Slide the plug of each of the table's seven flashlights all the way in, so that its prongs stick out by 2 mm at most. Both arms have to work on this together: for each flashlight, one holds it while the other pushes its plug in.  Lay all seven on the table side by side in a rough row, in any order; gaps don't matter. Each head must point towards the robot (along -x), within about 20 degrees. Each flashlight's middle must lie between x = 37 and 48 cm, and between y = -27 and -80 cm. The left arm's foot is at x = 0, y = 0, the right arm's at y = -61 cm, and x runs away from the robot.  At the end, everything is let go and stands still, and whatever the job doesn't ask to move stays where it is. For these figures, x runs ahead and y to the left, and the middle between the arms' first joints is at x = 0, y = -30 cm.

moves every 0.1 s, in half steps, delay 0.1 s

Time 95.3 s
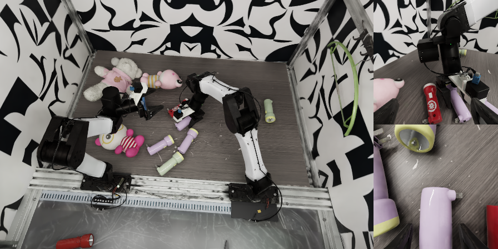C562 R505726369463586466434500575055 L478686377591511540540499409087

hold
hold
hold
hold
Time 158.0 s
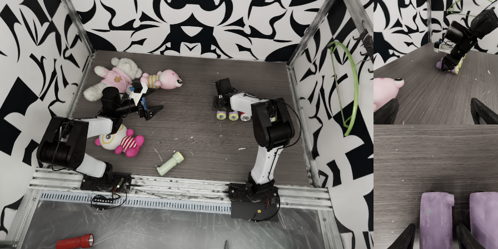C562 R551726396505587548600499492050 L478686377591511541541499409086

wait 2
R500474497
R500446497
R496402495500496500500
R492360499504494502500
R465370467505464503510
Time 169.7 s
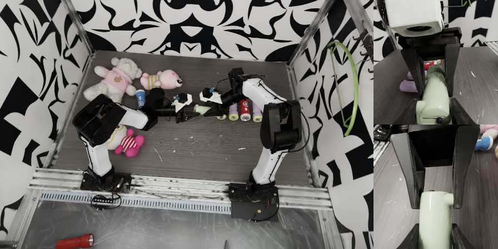C562 R525699369424564491488501599036 L520694369599513511510511401037

L500504497
L500504497
L502504499
L500504500
L500504500500502500540
L499504498498502501540
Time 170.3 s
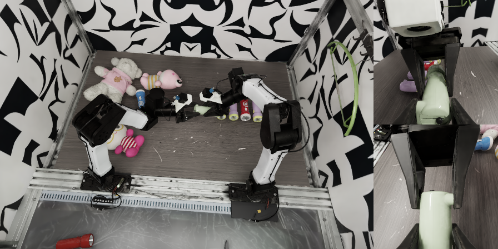C562 R525699369424564490489501599036 L520694369598514511510512401047

L476496496499502498540
L455480498499500496513
R500504513502516496490 L424472505495490497506
R502506524499536493490 L406460512493480498500
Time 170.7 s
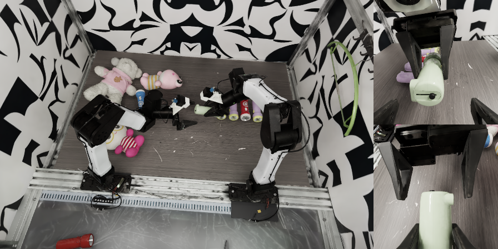C562 R525699369424564491492505600036 L513699367598519511510509401087

R510514544493570488490 L398468527478454505500
R515510565493598482490 L396486541462430513500
R518508589494618479490 L392506557446408523500
R517508603494628477490 L383522569436392526500
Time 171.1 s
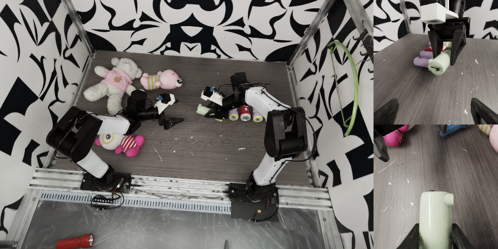C562 R529704372432573512531513594036 L498695370590527533534500406087

R517508610495634478490 L371536576430382531500
R526508611495638478490 L361544577426376532500
R533508607495642478490 L355536579428372532500
R539510605495644475490 L352526574433370532500
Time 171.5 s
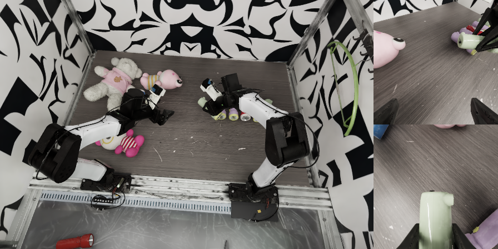C562 R530708383460584538580512559036 L480700378557558559578486439087

R538526601498632478490 L348526567436370532500
R540542584498618478490 L346536558435370535500
R537564552502586483490 L361536541444386530500
R531574534504556486490 L379526526455400527500
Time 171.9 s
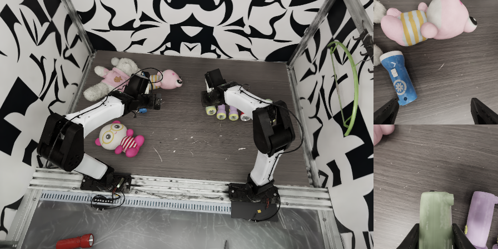C562 R534715395494590544600504506036 L462704389511583555599492493087

R519566520511532491490 L415512510473430517500
R506558521513516494490 L447500505488452510500
R499538521515508496490 L470494504498468504500
R495520525516504497490 L482488512504476502500
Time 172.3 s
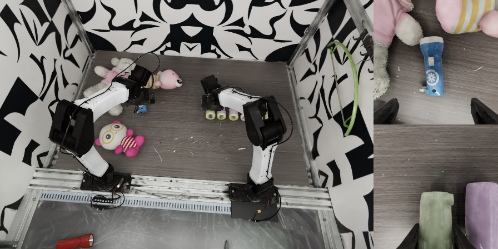C562 R537726394502591542600501494036 L452708387491591542599502516087

R495508522515502496490 L489484522508480501500
R495508517513502494490 L493482526510484500500
R497508515511502494490 L495486522509486498500
R497508513511500494490 L496492514506490498500
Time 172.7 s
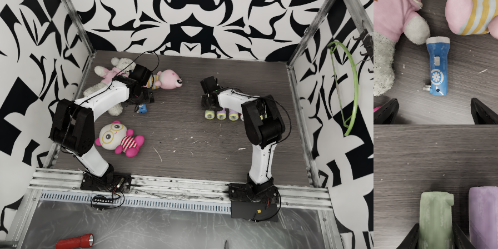C562 R536726396502589545600502493036 L452706389488590543598502522087

R497506513509500492490 L498496510504494499500
R499508511508500494490 L501498507
R499506508506500495490 L502498506
R499504506 L504498505
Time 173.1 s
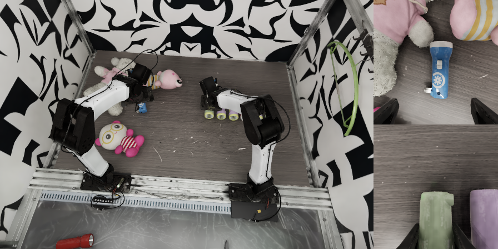C562 R536726397503588547600500492036 L451706390487589543597502525087

R501504502 L503498503
R502504499
R502504496
R502504496
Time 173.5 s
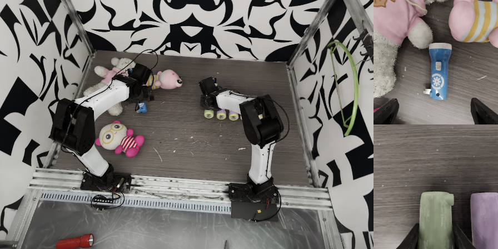C562 R536726397504587549600500492036 L451706390487589544597502525087

R502504496
R502504496
R500504497
R502504496499500498515 L509508508500504500479
R500504497499500498515 L517516517500506500479
R500474497499500498513 L515540524500506500489
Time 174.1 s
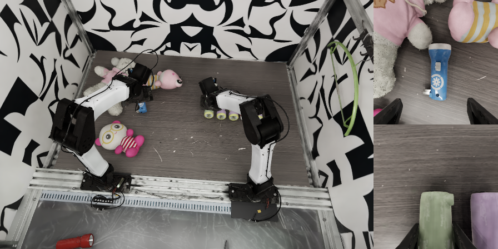C562 R536727397505588548600499492049 L451706391487589544597502524067

R498436504 L510560528
R498388504503496500500 L504574527
R498346507505494503500 L499584524
R513354481509464505516 L498582520
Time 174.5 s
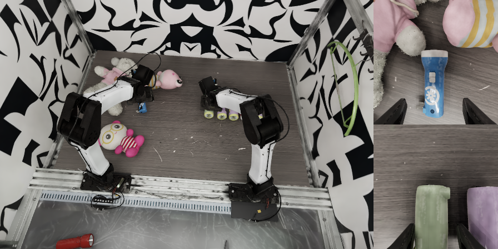C562 R537722396506589545600496493050 L452716396487589545597503523067

R526384453508434506516 L500572518
R545434417503402503509 L501554514
R552466406500382503500 L503544510
R543474403502366506500 L503532503
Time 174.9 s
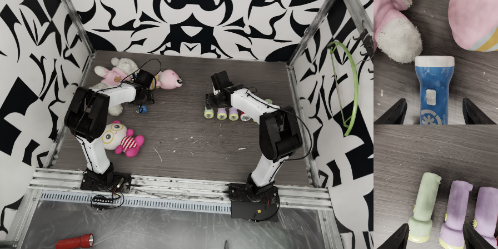C562 R545711385490590543596498527065 L451724399487588545597502523067

R530468404508356509500 L503526497
R518464408509362511500 L502522490
R511466409507372512500 L500520487494502499500
R496470429507406512500 L500522484493502498500
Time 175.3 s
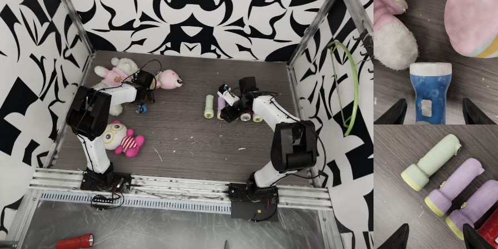C562 R554710373467590527565501576065 L452724401488587547597501523067

R487468449507434512500 L500522484493502498500
R483466473507462512500 L499518486494502499500
R484464487507478512500 L499510493
R485464494507488512500
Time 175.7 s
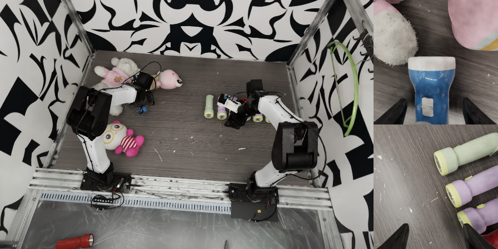C562 R554711367460590518543502590065 L451727399489589544597501522067

R489464499506494511500
R490464500506496511500
R491466502505498509500
R494474505505500506500
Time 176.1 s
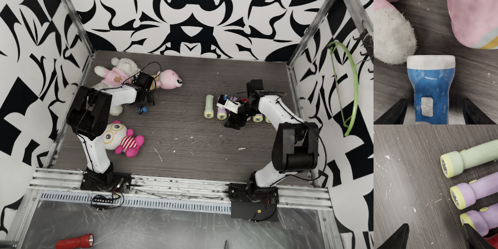C562 R553708366456588518541502591065 L452727399489589545598501522067

R497486503
hold
hold
hold
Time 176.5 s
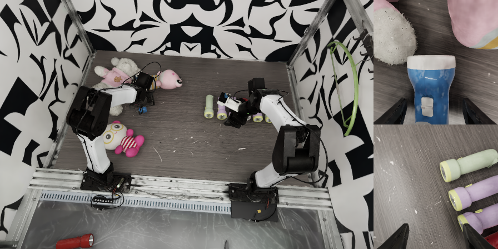C562 R552706367455587519540502592065 L452727399489589545598501522067

hold
L500500500500500500460
L500500500500500500460
L500500500500500500470
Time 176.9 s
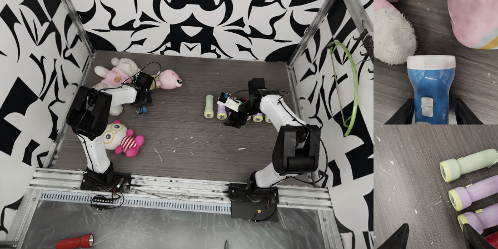C562 R552706367455587518540502592065 L452727399489589545598501522036

L500500500500500500482
L500500500500500500483
L500500500500500500483
L500484500
L500466500
L503430497500502500490
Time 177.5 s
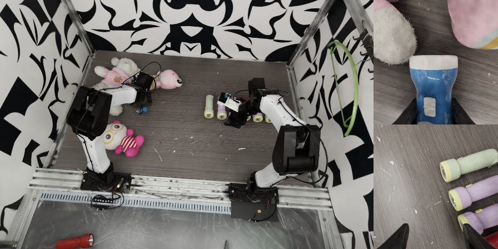C562 R552706367455587519540502592065 L452727399489589544598501522036

L507394496500506500490
L546392478503536497490
L582406459506564495490
L618444427503596497490
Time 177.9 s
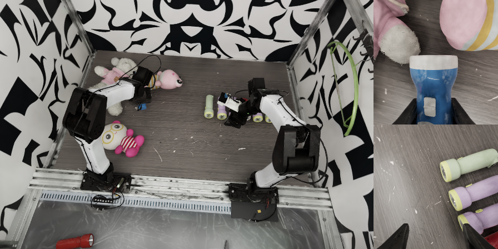C562 R552706367455587519540502591065 L455715397494589546599501512036

L646476404500618500490
L655490399498630501490
L660482408502634496490
L662474414506634492490
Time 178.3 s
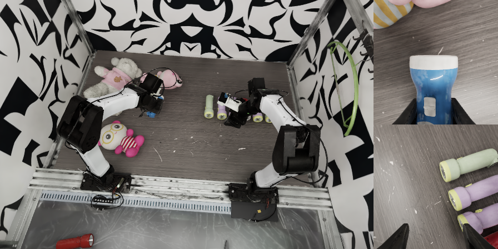C562 R552706367455587519541501591065 L476716382517591536589502454036

L661474413507634489490
L641490426507616489490
L620508441504598489490
L576530461504564492490
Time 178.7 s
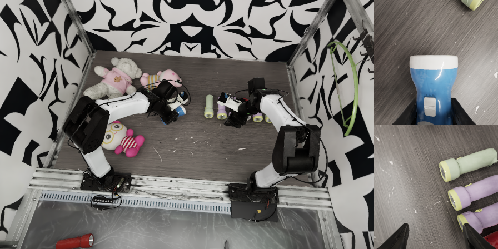C562 R552706367455587519541501591065 L496718370536591520548500412036

L549538478504540492490
L533530493506522488490
L527530496504514489490
L525518495502510490490
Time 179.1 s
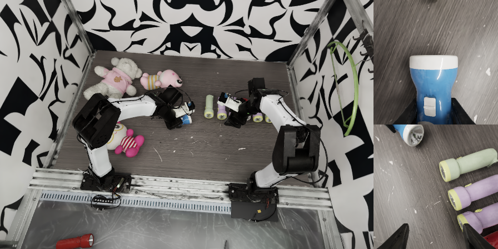C562 R552706367455587519541501591065 L499725368539591514536500407036

L524506498502506490490
L520498496501506492490
L518498493499506493490
L516498492499506493490
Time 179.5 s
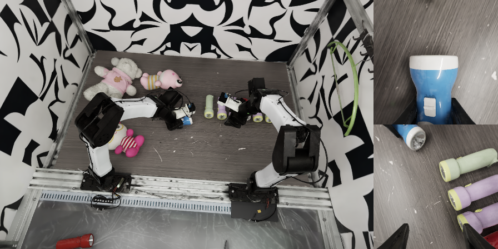C562 R552706367455587519541501591065 L500727369540590515534501406036

L515498490499504493490
L514498491499504496490
L511496491
L509496492
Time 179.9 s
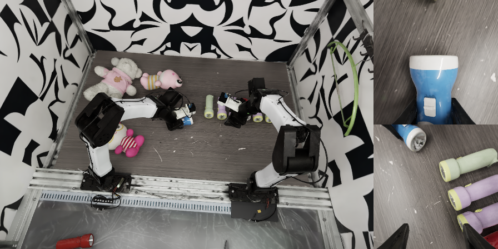C562 R552706367455587519541501591065 L501727368542589515533500406036

L506496495
L504498499
hold
hold
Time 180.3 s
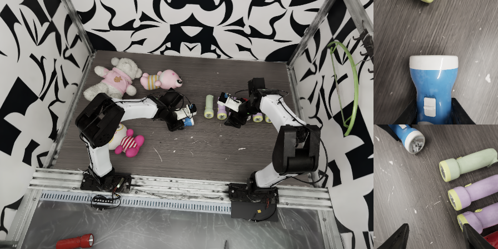C562 R552706367455587519541501591065 L502727367543589514532499405036

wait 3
L501496502
L501496502
L500496503
L500496503
L500496503
hold
hold
L500498503502500499523
L500498503502500499523
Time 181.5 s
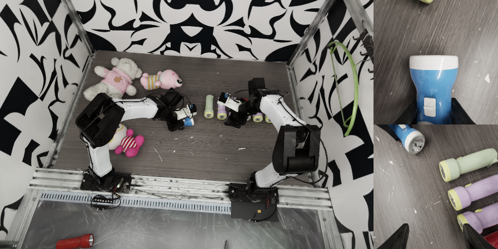C562 R552706367455587519541501591065 L502727367543589514532499405040

L500498503502500499518
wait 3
L500476500
L500452500
L496410501502498496500
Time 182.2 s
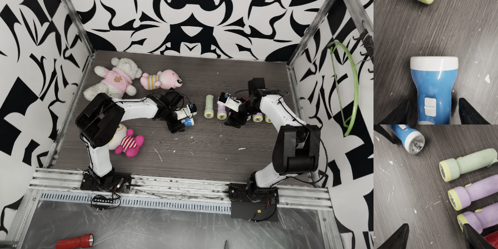C562 R552706367455587519541501591065 L502726367543589514532499405057

L490374503504498492500
R497500500 L451366516517492463530
R494500499500498500500 L412380528526486440530
R452502501501478502500 L371404541535480417516
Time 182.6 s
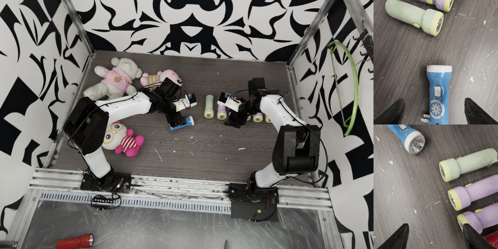C562 R552706367455587519541501591065 L496706371555580524537502407086

R410502504501460502500 L375408553546480401500
R359502507503436500500 L399396559556486395500
R329500508504422502500 L414378559564490391500
R325500503505416503500 L449380544559498414500
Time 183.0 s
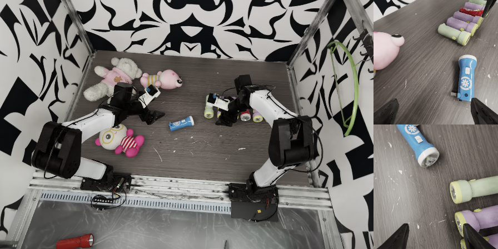C562 R534707369452588507516501599065 L472700380575544549556497417087

R328502498503416503500 L470390527551504433500
R366500491501430504500 L488420507537508457500
R396500487498444504500 L500442497524508475500
R445498477494464502500 L505462491516506487500
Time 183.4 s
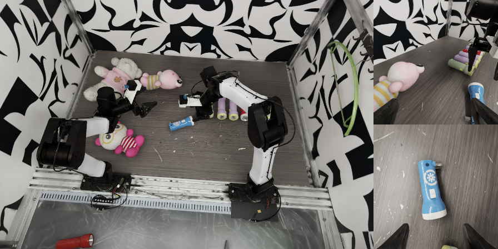C562 R509708372452587493479496598065 L469688384583513555555499417087

R475498479494478502500 L501482492508504494500
R489500478494486502500 L499496493
R492500481494490502500 L498502494
R492500484494492502500 L496504495
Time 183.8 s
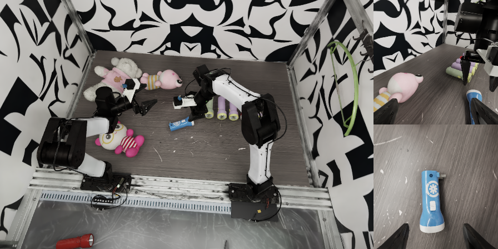C562 R507708371453587489473497596065 L470685383584509553554501416087

R490498485494492502500 L496506498
R490498488495494504500 L497504500
R490500488497494503500
R492500491
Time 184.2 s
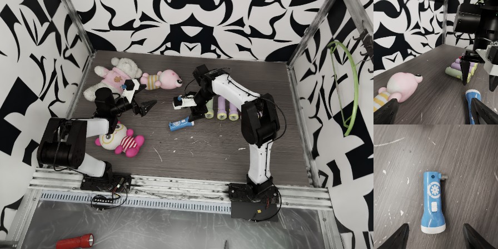C562 R507708370452587487471498596065 L469685383584508553554500416087

R495502494
hold
hold
hold
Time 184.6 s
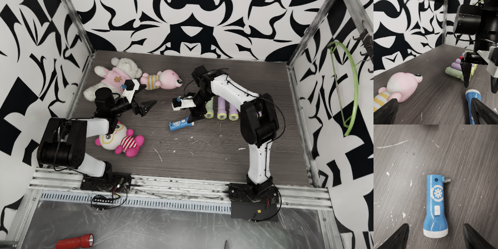C562 R506708369452586485469499595065 L469685383584508553554500416087

hold
R489510499500498500500
R475520495500496500500
R467550491499496498500
R466572489
R471582493499502498500
R478586495497504497500
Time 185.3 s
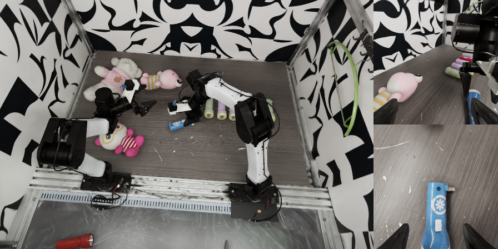C562 R501716366453587482465501594065 L469685383584508553554500416087

R483568501
R487552503
R493532504
R497522503
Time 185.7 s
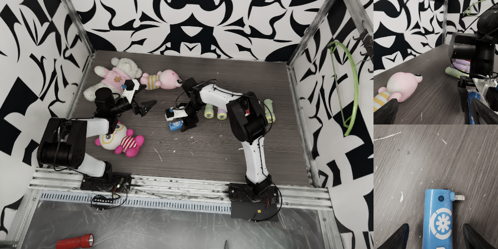C562 R498724366453586482465501594065 L469686383584509553554500416087

R500518500
R503516497497504497500
R506516495496504495500
R506516495496504495500
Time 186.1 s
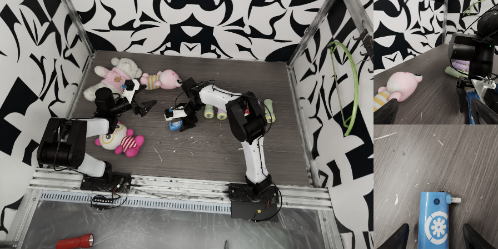C562 R497725366453586483465500594065 L469686383584509553554500416087

R506514495496504495500
R506512495
R505510496
R504508499
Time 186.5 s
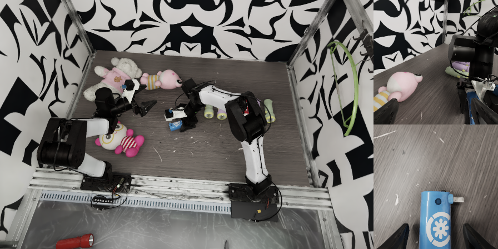C562 R498726366453586482467502594065 L469686383584509554554500416087

R503504500
hold
hold
hold
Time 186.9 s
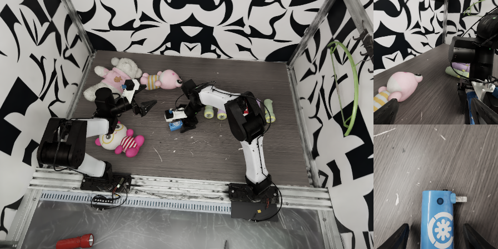C562 R498727365454587482467503594065 L469686383584509554554500416087

R501498502503500500460
R500498500503500500460
R500498500501500502470
R498496501501500502483
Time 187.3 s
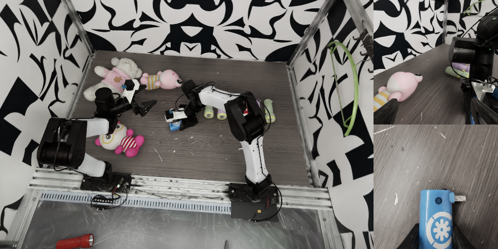C562 R498727366454587482467502594036 L469686383584509554554500416087

R498496501501500502483
R500496500500500500483
R500478500
R498458501
R501414502 L504502499
R502370506503502503490 L509502498499502498500
